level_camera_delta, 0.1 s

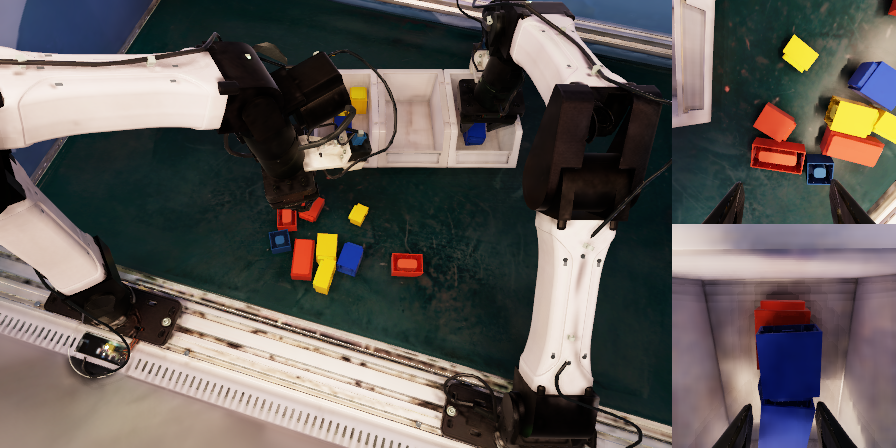R 251 661 522, 1 99 10, 100 -1 -1, 41. L -58 590 349, 15 98 9, 19 6 -98, 58. Camera 699, -1 90 44, 100 1 0

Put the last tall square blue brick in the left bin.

R500492499501500500499 L523508475496519501501
